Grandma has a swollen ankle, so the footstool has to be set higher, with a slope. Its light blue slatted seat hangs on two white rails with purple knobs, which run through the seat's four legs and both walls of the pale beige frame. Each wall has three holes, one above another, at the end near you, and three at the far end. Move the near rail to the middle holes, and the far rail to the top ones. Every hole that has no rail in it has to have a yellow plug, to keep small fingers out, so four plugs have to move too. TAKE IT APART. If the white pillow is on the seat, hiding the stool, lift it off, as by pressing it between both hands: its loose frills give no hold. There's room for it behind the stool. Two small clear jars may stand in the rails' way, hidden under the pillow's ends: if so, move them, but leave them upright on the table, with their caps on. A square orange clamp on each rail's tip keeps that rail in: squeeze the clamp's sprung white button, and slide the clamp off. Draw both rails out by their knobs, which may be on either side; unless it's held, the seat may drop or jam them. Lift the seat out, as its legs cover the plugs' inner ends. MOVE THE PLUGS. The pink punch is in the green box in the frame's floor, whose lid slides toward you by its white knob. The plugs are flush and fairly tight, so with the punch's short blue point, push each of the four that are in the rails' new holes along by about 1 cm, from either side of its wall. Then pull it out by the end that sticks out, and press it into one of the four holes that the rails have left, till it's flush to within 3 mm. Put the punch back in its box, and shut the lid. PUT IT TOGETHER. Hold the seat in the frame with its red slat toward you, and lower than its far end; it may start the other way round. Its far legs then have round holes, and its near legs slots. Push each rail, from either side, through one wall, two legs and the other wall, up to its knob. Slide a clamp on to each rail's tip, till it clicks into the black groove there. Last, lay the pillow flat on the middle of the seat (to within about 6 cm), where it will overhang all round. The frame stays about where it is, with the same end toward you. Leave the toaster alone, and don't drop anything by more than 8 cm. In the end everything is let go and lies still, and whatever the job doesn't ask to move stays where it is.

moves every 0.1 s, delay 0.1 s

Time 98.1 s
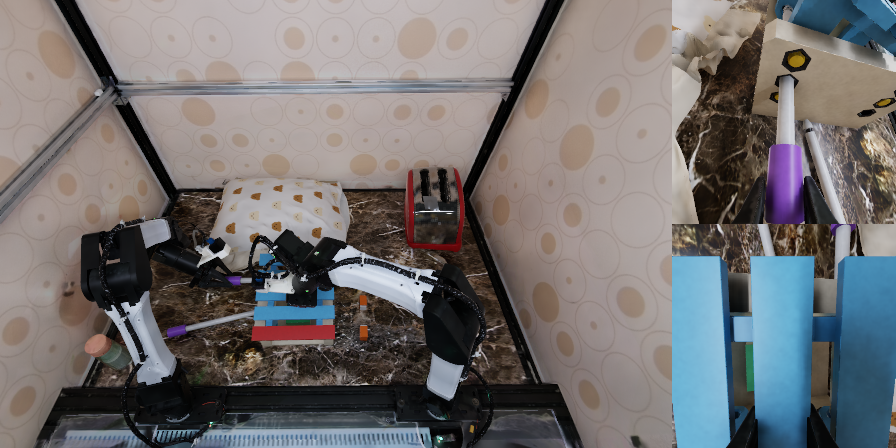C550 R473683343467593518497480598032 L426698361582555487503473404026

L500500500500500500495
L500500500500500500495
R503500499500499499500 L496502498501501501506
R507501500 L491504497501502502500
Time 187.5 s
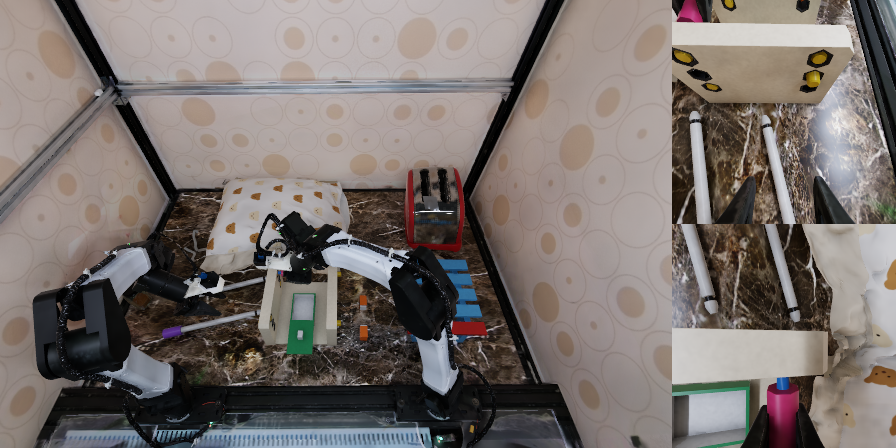C550 R467691364457588522499475597019 L426691339571571498498499400040

R504503500
R504503499
R503502499
R503502499
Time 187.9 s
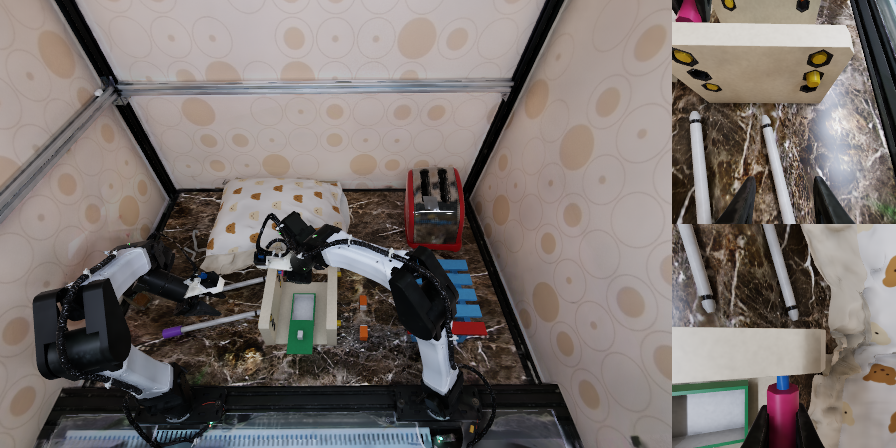C550 R467691364458588523500475597019 L426691339571571498498499400040

R503502499
R503502499
R502502499
hold
hold
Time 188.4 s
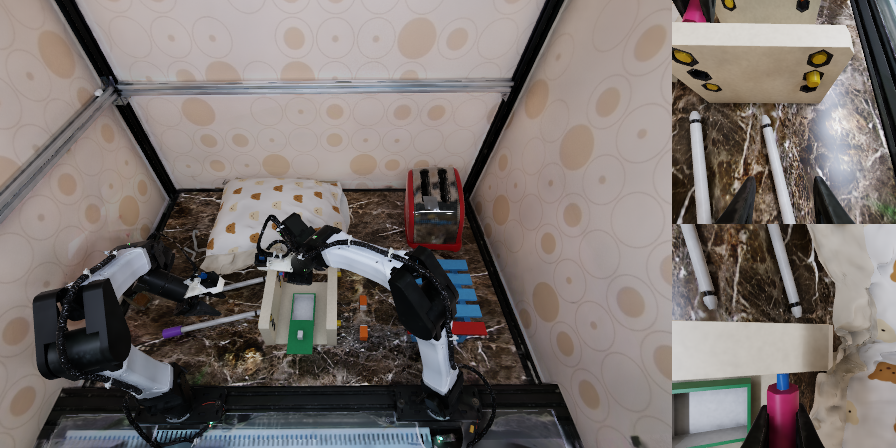C550 R468692363459589522500476597019 L426691339571571498498499400040

R500498501
hold
R500498500
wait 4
R493496500501499501490
R487495500501499503490
R481492501502498505490
R475490501502498506490
R472489501502497507490
R472491502502497507490
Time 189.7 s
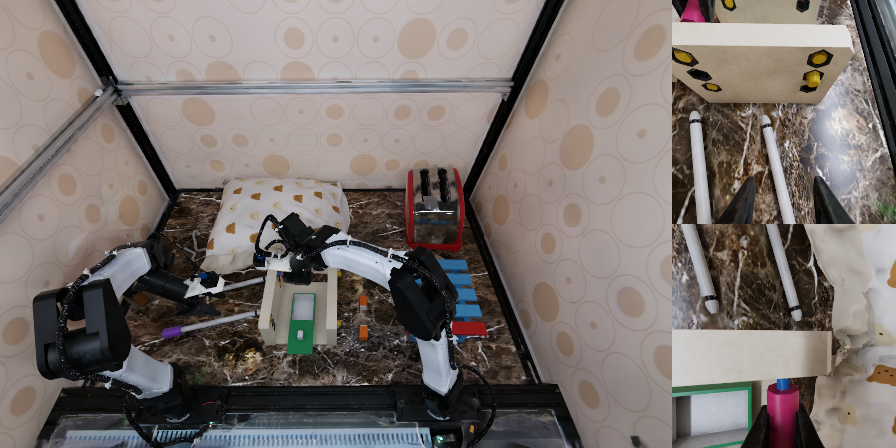C550 R466691363458588522500475597019 L426691339571571498498499400040

R475494501502497506490
R476494500501497506490
R478494500501498505490
R480495500501498505490
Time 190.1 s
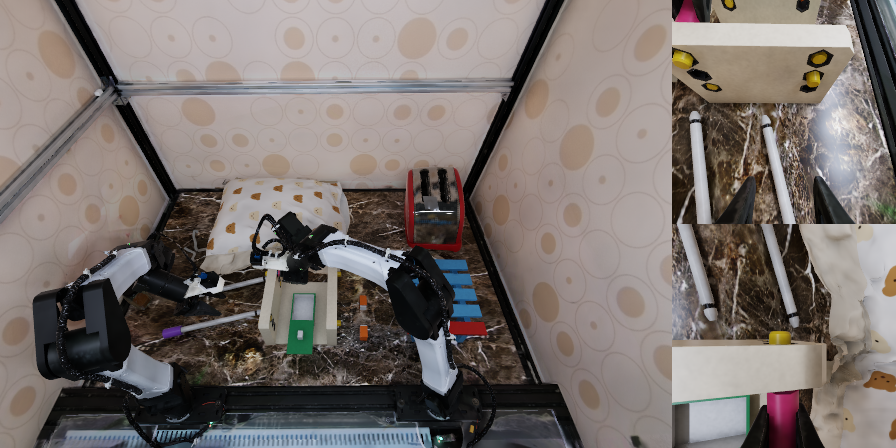C550 R464690364457588522500475597019 L426691339571571498498499400040

R492499500501499502490
R501502500500500499490
R506504500500500497490
R512504500
R516504500
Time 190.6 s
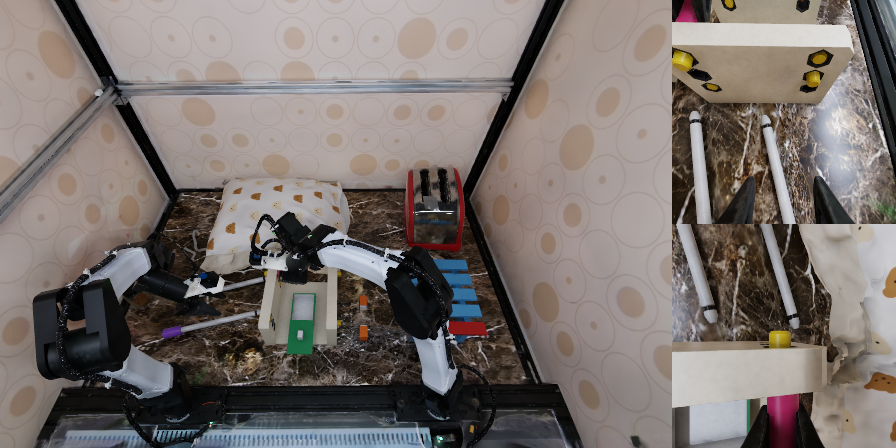C550 R464691363458588522500476597019 L426691339571571498498499400040

R516501499
R514497501
R512496501
R510494501
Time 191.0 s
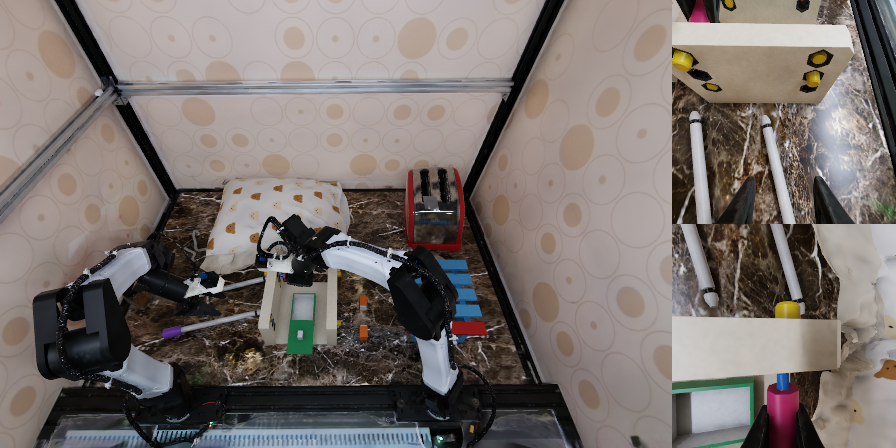C550 R468693363460589521501477597019 L426691339571571498498499400040

R510492501
R510491502502499502490
R507491502502499502490
R503491501502498503490
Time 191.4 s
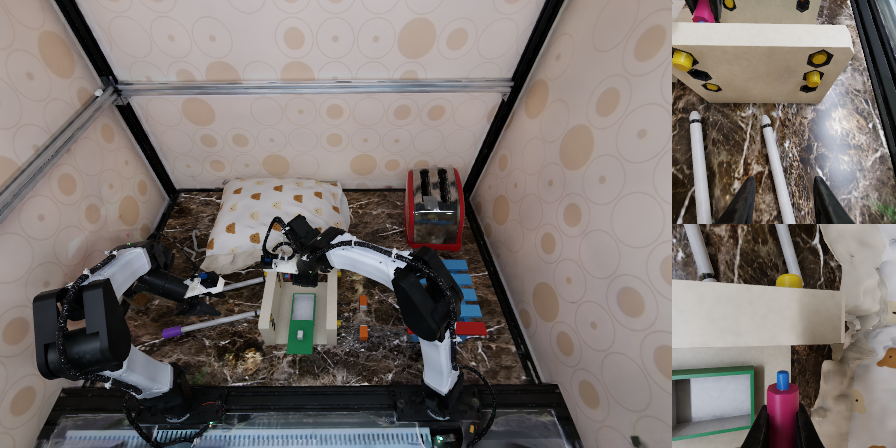C550 R472694363461590521501477597019 L426691339571571498498499400040

R499491501502498503490
R498491501502498503490
R497491502502498503490
R497491502502498503490
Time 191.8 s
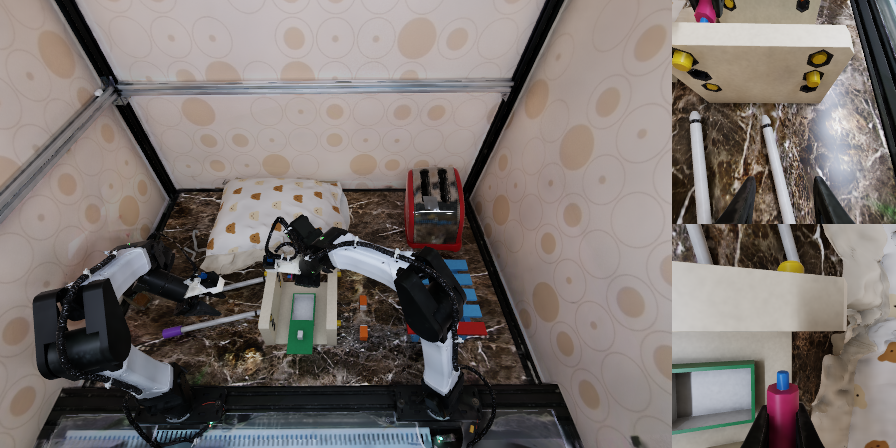C550 R473694363462590521500477597019 L426691339571571498498499400040

R497492502502498503490
R497494502
R498497501
hold
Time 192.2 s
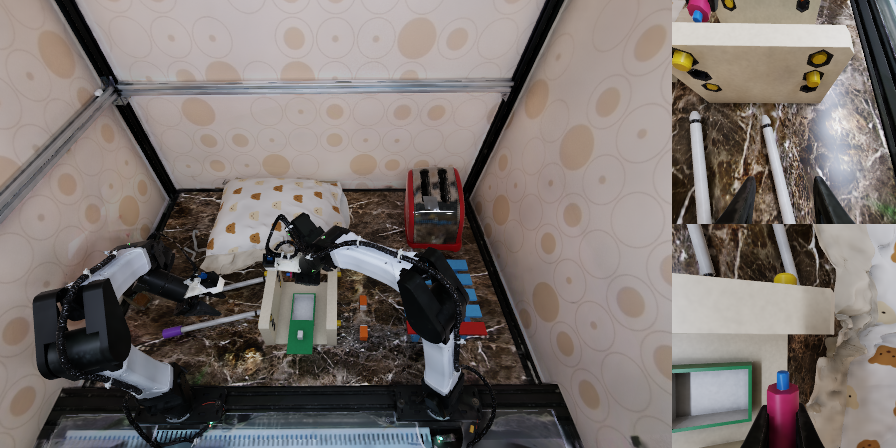C550 R473691363459589522500476597019 L426691339571571498498499400040

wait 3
R501502499499505500490
R501503497498509501490
R502503495497516502490
R502502495498522502490
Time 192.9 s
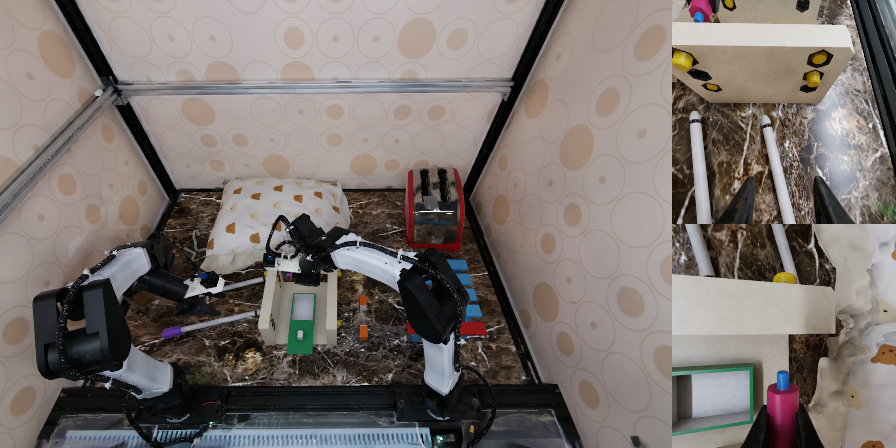C550 R473692363459588522501476597019 L426691339571571498498499400040

R501501495498526503490
R499501494498528503490
R500502495498530503490
R501502496498531503490
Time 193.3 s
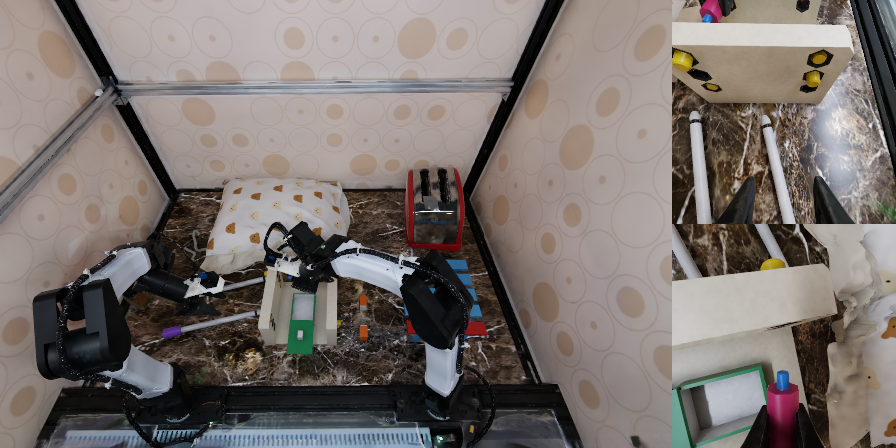C550 R474693360462589526521480596019 L426691339571571498498499400040

R502502495499532503490
R503502495499532504490
R504501496499532504490
R504501496499532504490
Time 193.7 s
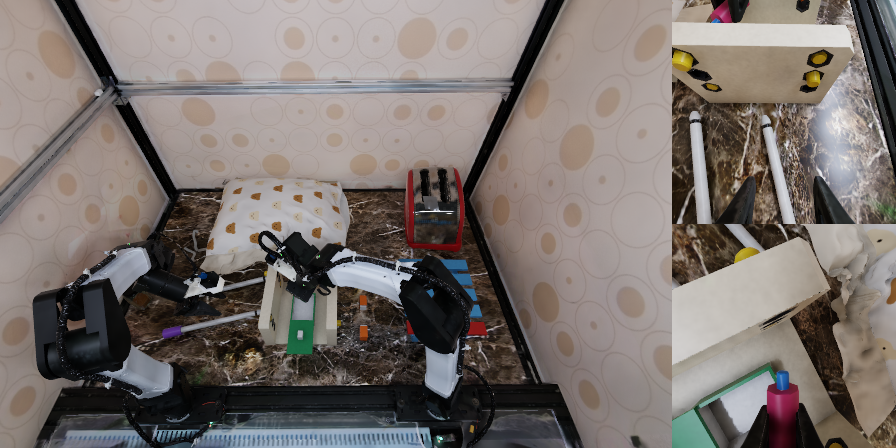C550 R474695357469589533549486586019 L426691339571571498498499400040

R504501497499532503490
R505502495499532502490
R507504494498532501490
R508505494498533501490
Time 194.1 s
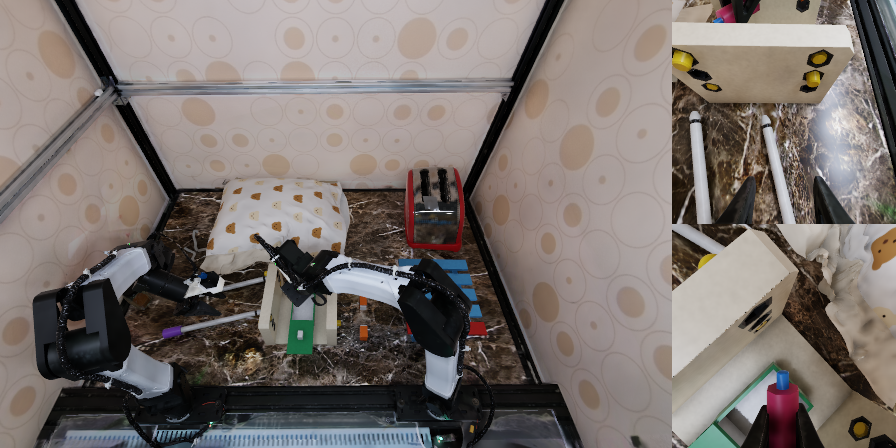C550 R474695355473589538569490572019 L426691339571571498498499400040

R508506495498533501490
R506506495498533500490
R505508495498532500490
R506510495498532499490
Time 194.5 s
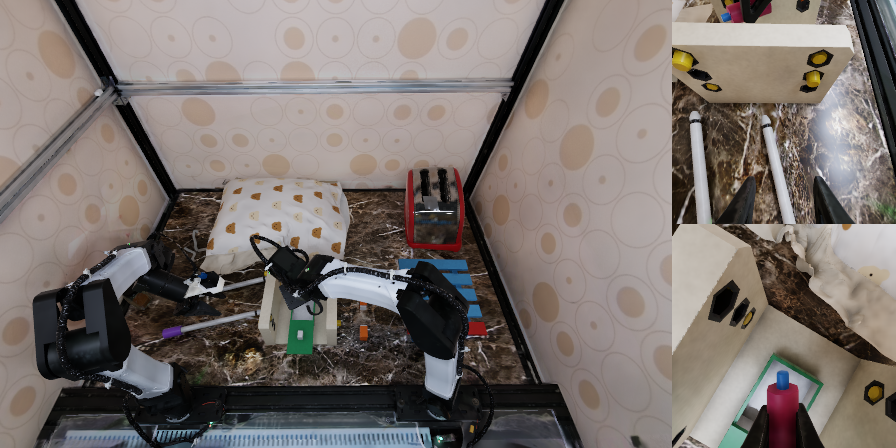C550 R475695352481589541588497547019 L426691339571571498498499400040

R509512494497532498490
R509511494498532498490
R509513494498530498490
R509516494499528497490
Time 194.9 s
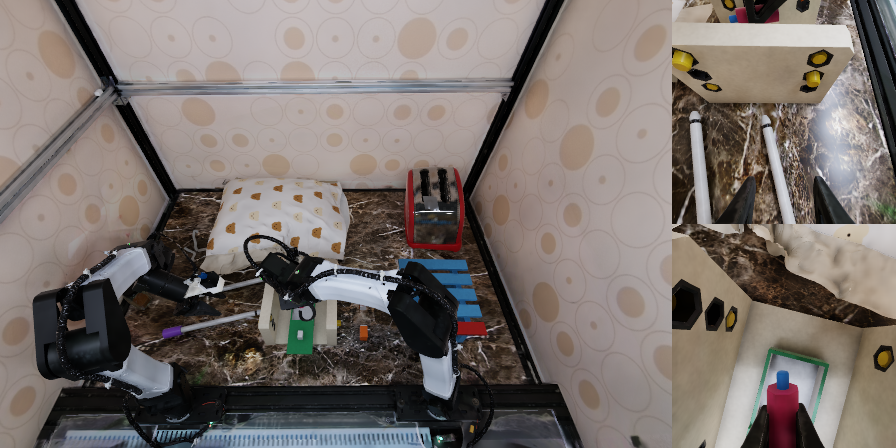C550 R475697350489591540598502521019 L426691339571571498498499400040

R508524497500520496490
R507529499501513495490
R507529501502508494490
R506529501503505494490
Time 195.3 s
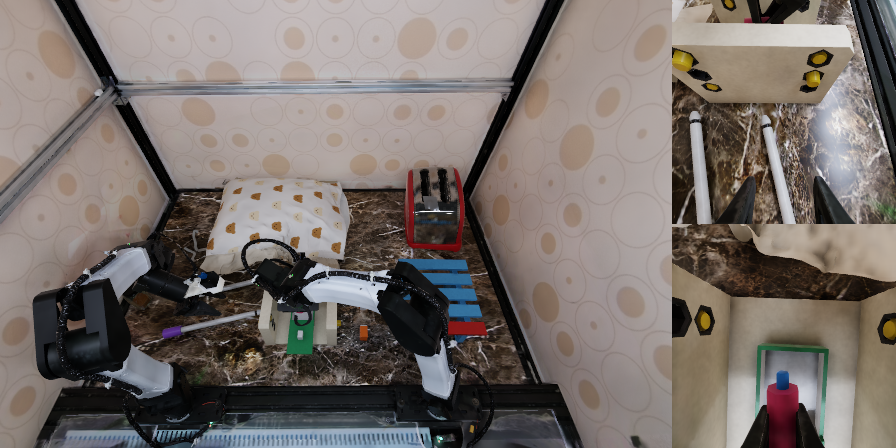C550 R476701348495592538600504504019 L426691339571571498498499400040

R505527502503503494490
R505524502504503494490
R504519502504502494490
R505518502504502494490
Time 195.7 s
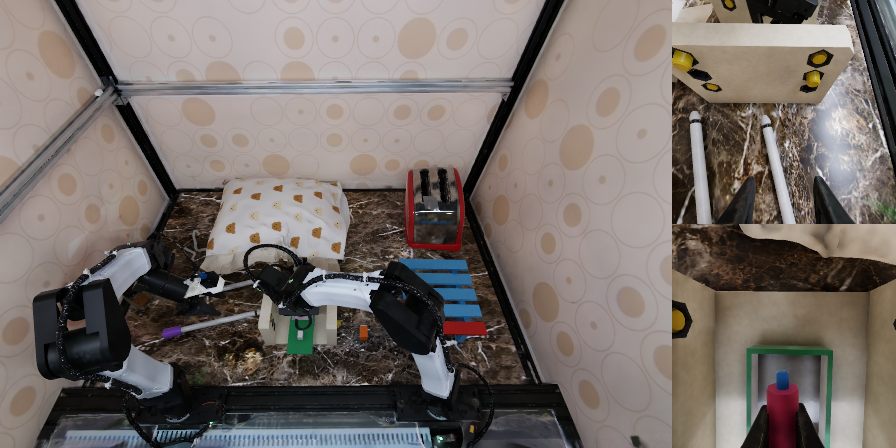C550 R476706348496592538600504501019 L426691339571571498498499400040

R505518501503501494490
R506520501503501493490
R506521501503501493490
R506519500503501493490
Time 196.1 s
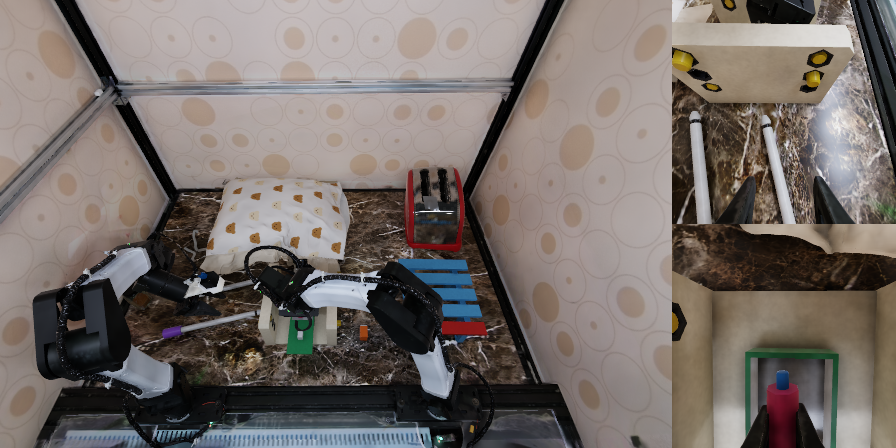C550 R476708348495592538600505501019 L426691339571571498498499400040

R507516500503501493490
R507513500503501493490
R506512500503501493490
R507512500503501493490
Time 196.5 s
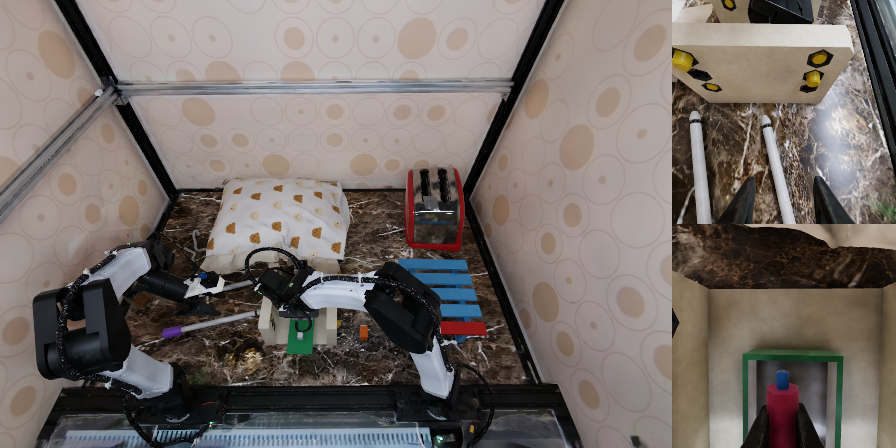C550 R476710348495592538600505501019 L426691339571571498498499400040

R507512500503501493490
R507510500502501494490
R506506501502501495490
R504501501501501497490
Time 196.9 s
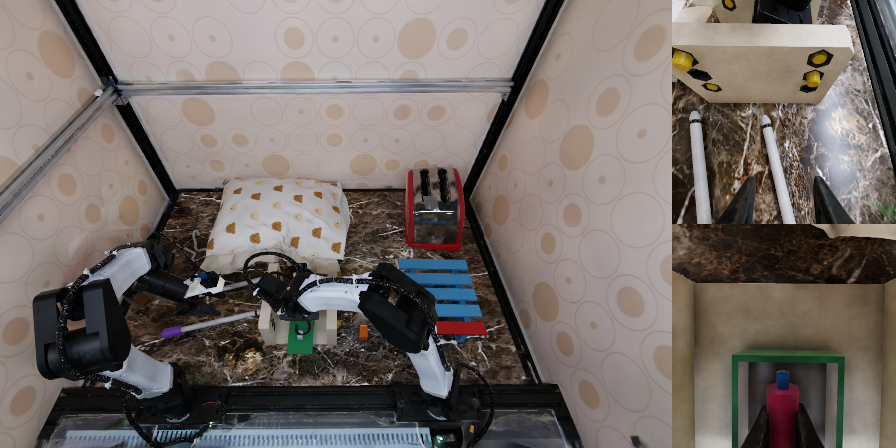C550 R476713348499592540600501501019 L426691339571571498498499400040

R503500501
R501499499
hold
hold
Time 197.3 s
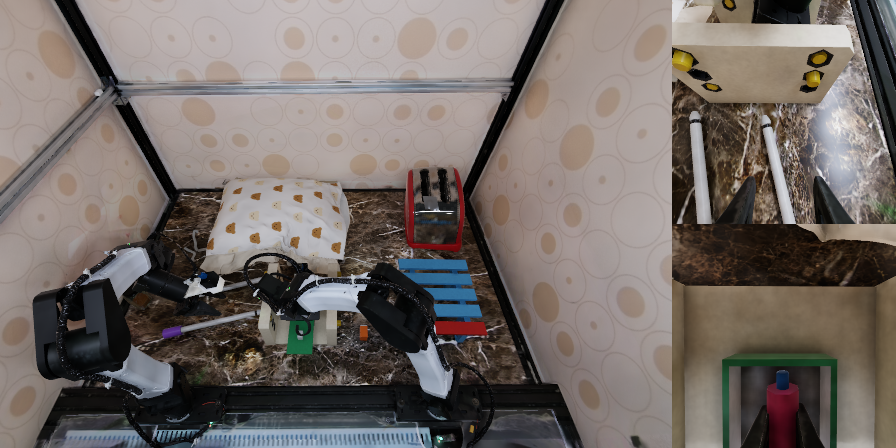C550 R478713348502591541600498500019 L426691339571571498498499400040

hold
R498499501
R497499501
R497499501
R498499501
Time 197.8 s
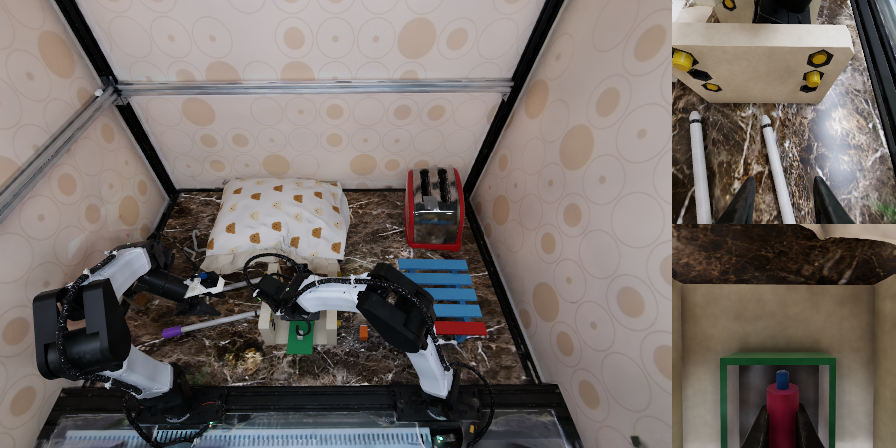C550 R478713348502591541600498500019 L426691339571571498498499400040

hold
hold
R499499500500500501514
R499499500500500501513
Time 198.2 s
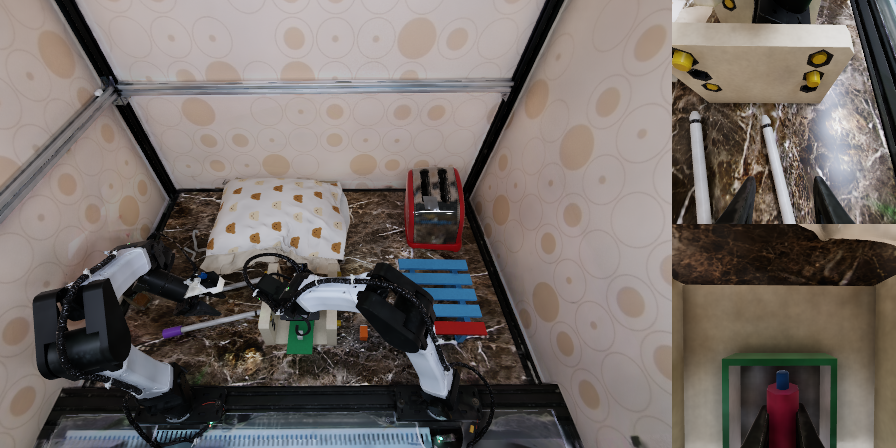C550 R477713348502591541600498500020 L426691339571571498498499400040

R500499500500500501510
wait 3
R500488500
R500476500
R500460497500500501492
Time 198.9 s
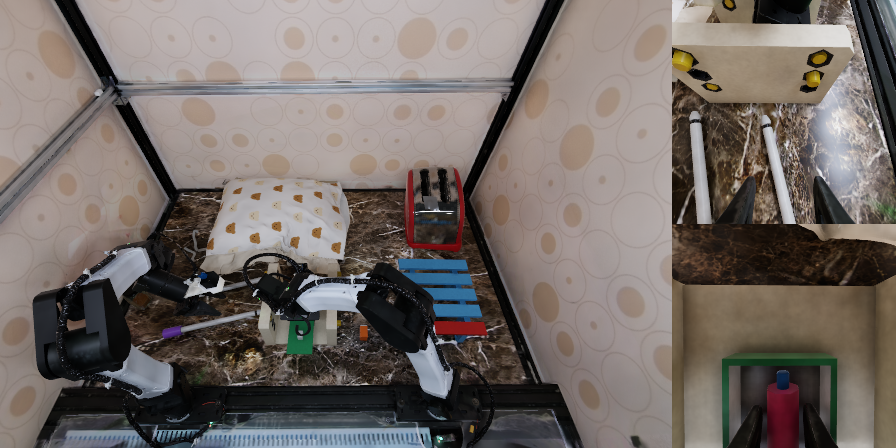C550 R477713348502591541600498500031 L426691339571571498498499400040

R499445495500500501492
R500451479499500501484
R503466464497500500485
R507484452495500498488
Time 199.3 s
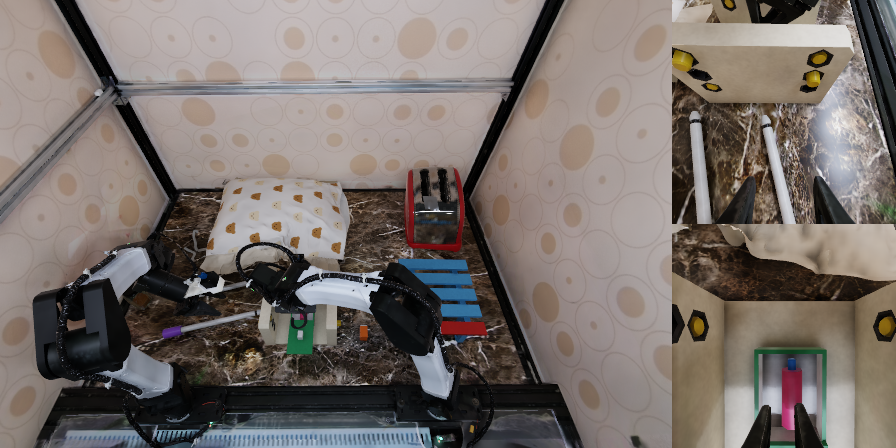C550 R475700347499591542600501500015 L426691339571571498498499400040

R509494449494501498495
R510498450494502498500
R511498454494503499500
R510497465495503499500
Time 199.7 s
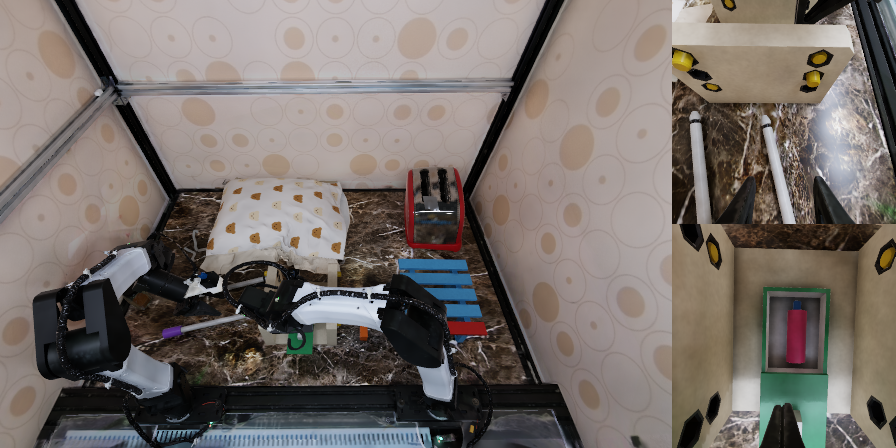C550 R474698334499592538600500503003 L426691339571571498498499400040

R510501472496503500500
R510505477497503499500
R509507478497503499500
R507506481497502500500
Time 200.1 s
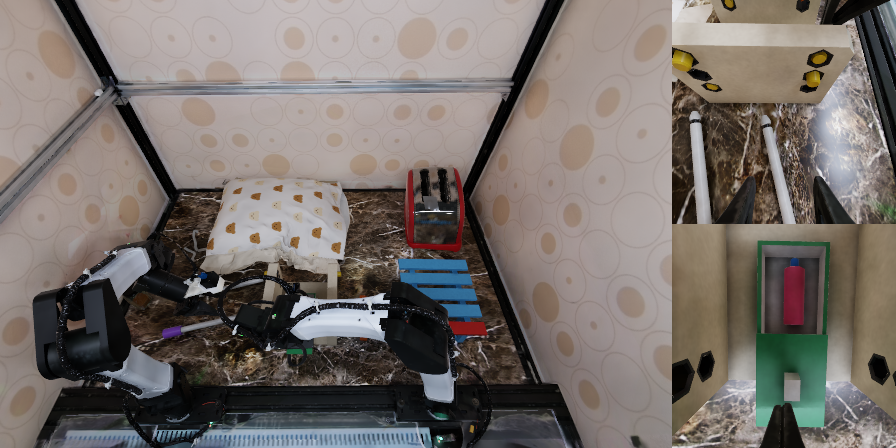C550 R475699324500594535600499502003 L426691339571571498498499400040

R506503487
R506505491
R504505494
R504507494
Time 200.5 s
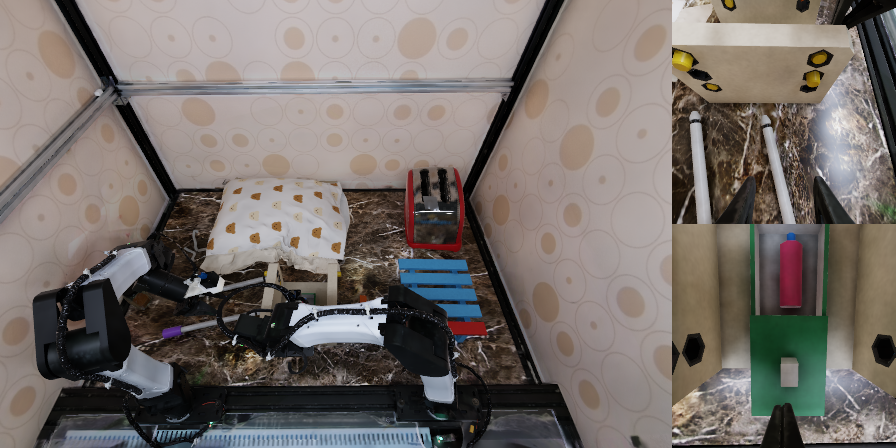C550 R476701320501594534600499500003 L426691339571571498498499400040

R504508494
R503508494
R502508494
R502505495
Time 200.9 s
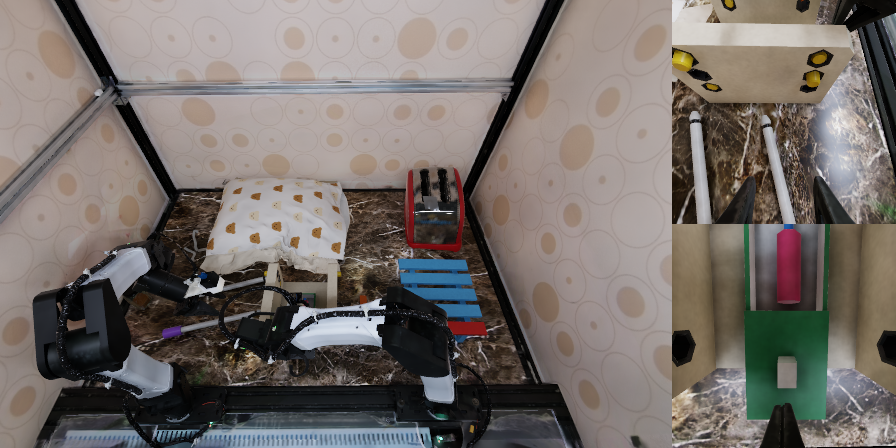C550 R476703320501594534600499500003 L426691339571571498498499400040

R503504496
R504504496
R504504496
R504503496
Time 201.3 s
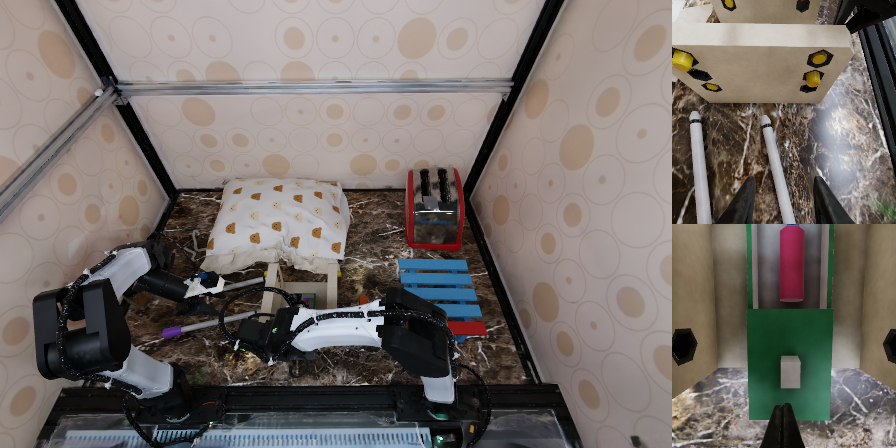C550 R476704319500594534600500500003 L426691339571571498498499400040

R504503496
R504502497
R503501498
R502500499
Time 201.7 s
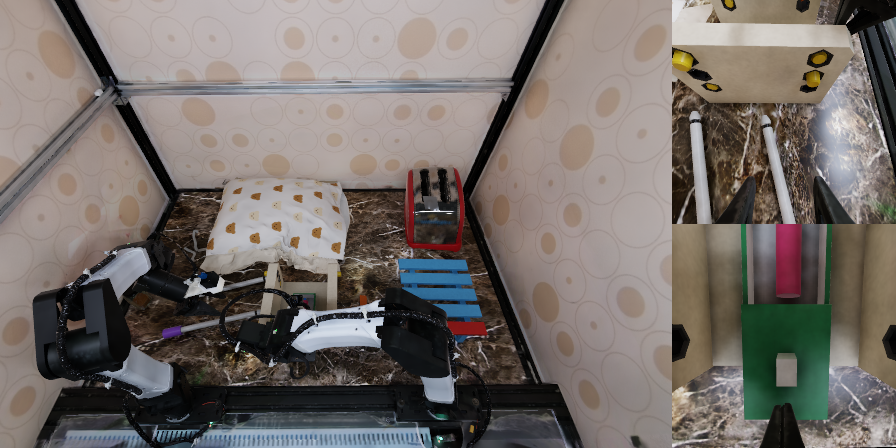C550 R476705319501594533600499500003 L426691339571571498498499400040

hold
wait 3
R500498509
R500498519
R500499530
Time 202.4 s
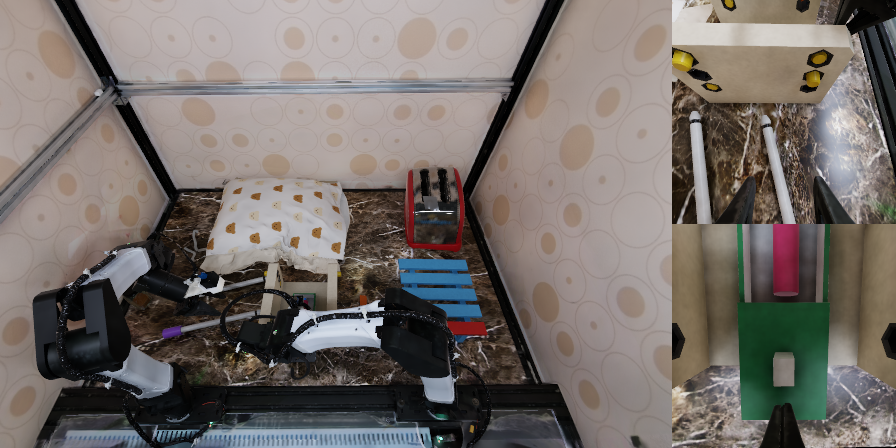C550 R477705319501594533600499500003 L426691339571571498498499400040

R499498538
R497498541
R494498542
R493499543
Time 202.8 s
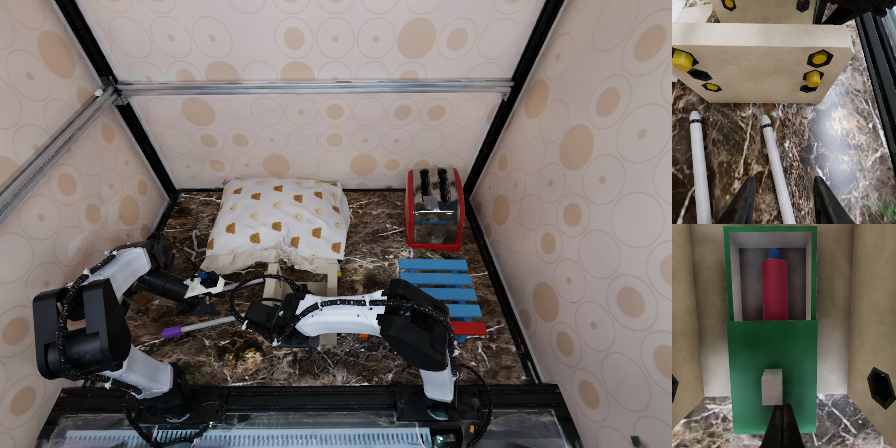C550 R479705327502595532600499498003 L426691339571571498498499400040

R493502544
R493503540
R493503536502498500500
R493504530
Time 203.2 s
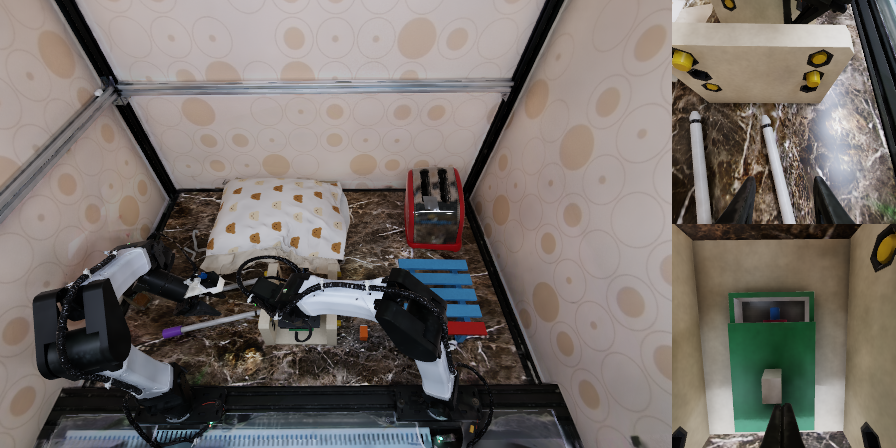C550 R479704338502595532600498498003 L426691339571571498498499400040

R493504527
R493504522
R493503517
R493499506
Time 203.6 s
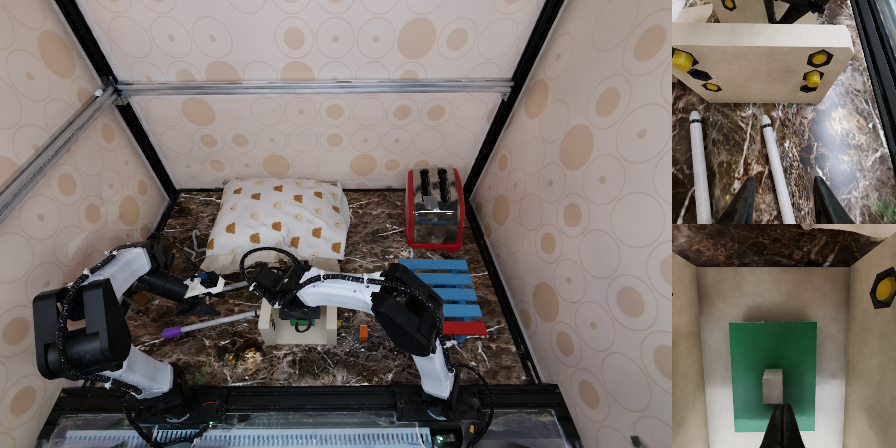C550 R479704343502595532600498499003 L426691339571571498498499400040

R493495498
R494485494
R495475492
R495469494
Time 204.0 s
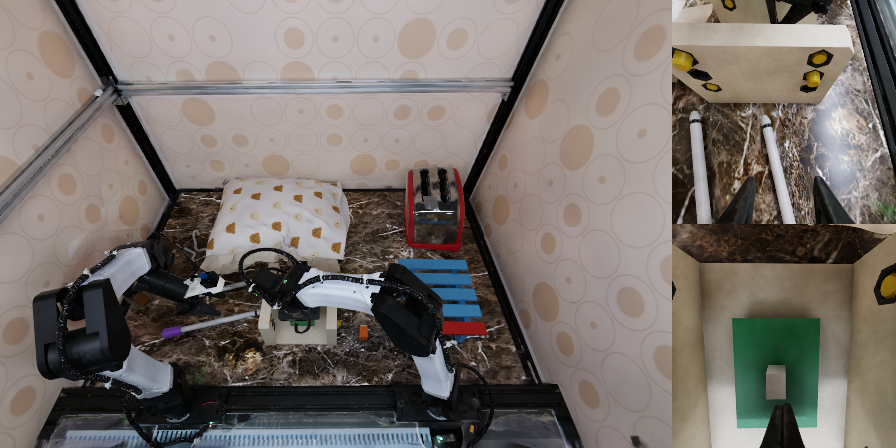C550 R478704342502595531600498500003 L426691339571571498498499400040

R497465498
R499473501
R500482502
R500490503
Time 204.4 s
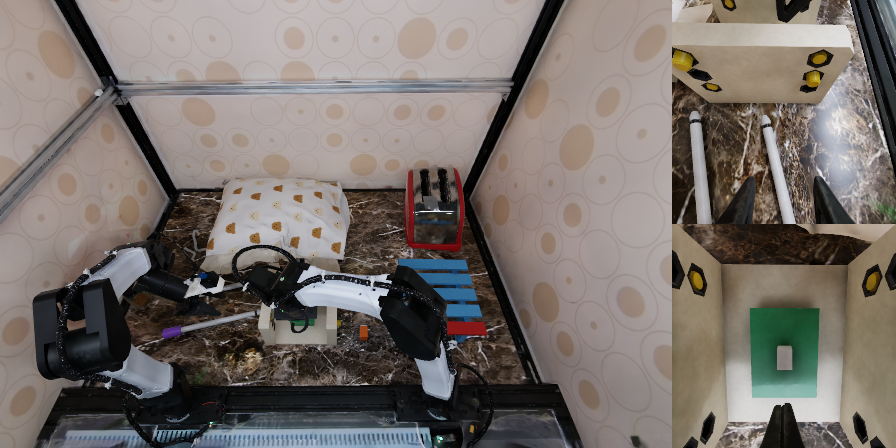C550 R477697340501595532600499500003 L426691339571571498498499400040

R499492503
R498491504
R497491505
R497492504
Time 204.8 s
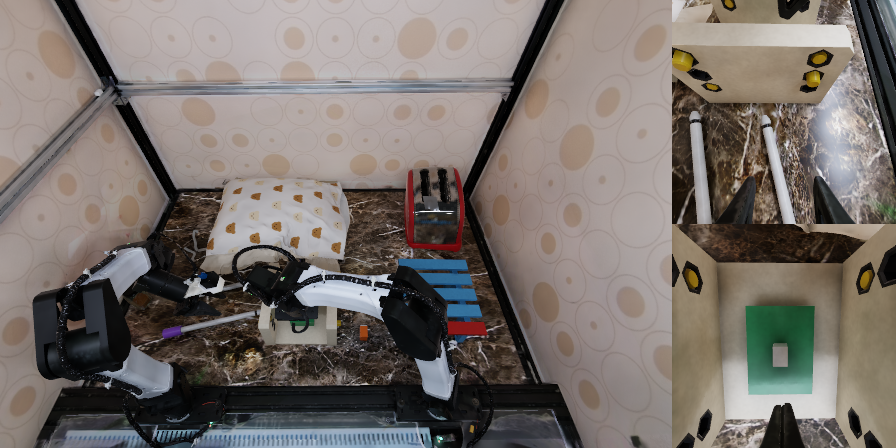C550 R477697339502595531600498500003 L426691339571571498498499400040

R498494504
R500497503
R500498502
R500498501
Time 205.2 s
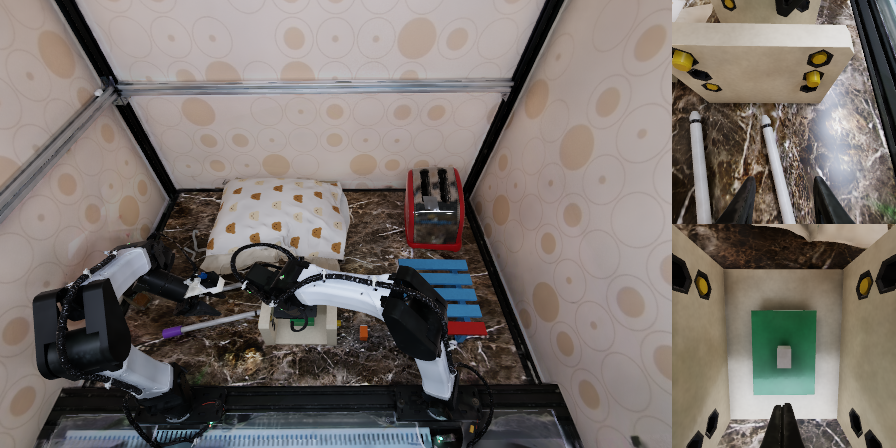C550 R477695340501595532600499500003 L426691339571571498498499400040

R500498501
hold
hold
hold
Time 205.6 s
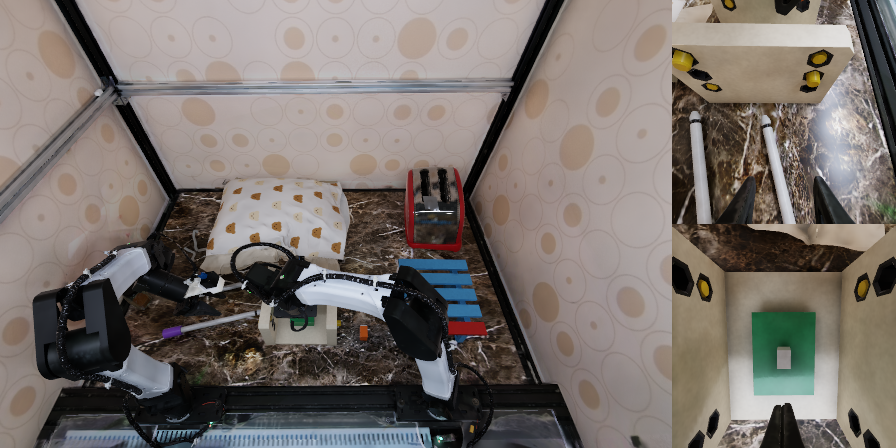C550 R477695340501594533600499499003 L426691339571571498498499400040

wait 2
R502489500 L510503495
R504477500 L519507490
R507464500500498501537 L529510485
R511457499500496501537 L535511484
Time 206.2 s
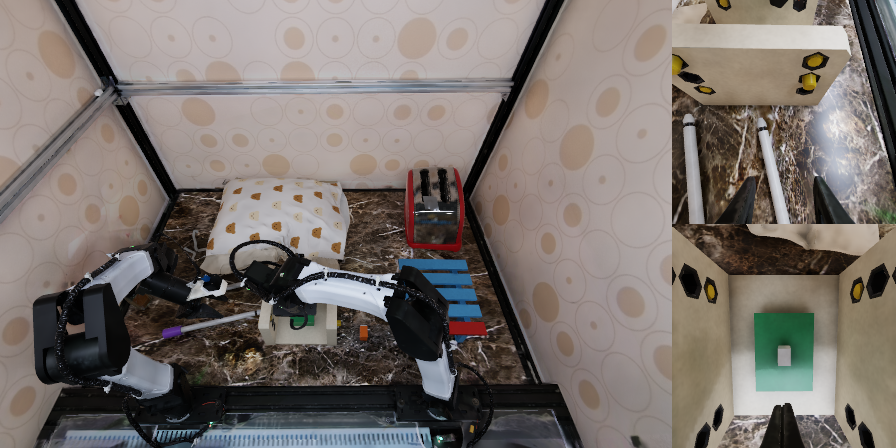C550 R476691340500594534600500499011 L429692337570571497497499400040

R515460498500494499521 L534510488501497499500
R517475497501487499500 L530509492501496498500
R518491496502481499500 L526508496501495498500
R519503496503477500500 L517505502501495498500
